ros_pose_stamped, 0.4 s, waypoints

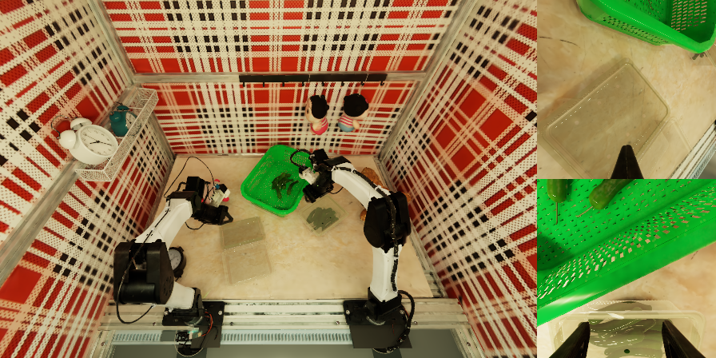R 417 -140 99, 16 12 -98, 57 -82 -1, 64. L 294 200 126, 17 -59 -79, -33 -79 52, 0. Camera -112 50 871, 63 0 -78, 0 -100 -1
right_pose: {position: {x: 0.4171, y: -0.1405, z: 0.0986}, orientation: {x: -0.950, y: -0.296, z: -0.095, w: 0.034}}
right_gripper: {position: 0.0644}
left_pose: {position: {x: 0.2940, y: 0.2000, z: 0.1260}, orientation: {x: 0.936, y: -0.133, z: 0.136, w: 0.298}}
left_gripper: {position: 0.0000}

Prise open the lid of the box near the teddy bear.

right_pose: {position: {x: 0.4342, y: -0.1302, z: 0.0701}, orientation: {x: -0.948, y: -0.295, z: -0.111, w: 0.036}}
right_gripper: {position: 0.0642}
left_pose: {position: {x: 0.2935, y: 0.2001, z: 0.1259}, orientation: {x: 0.936, y: -0.132, z: 0.135, w: 0.298}}
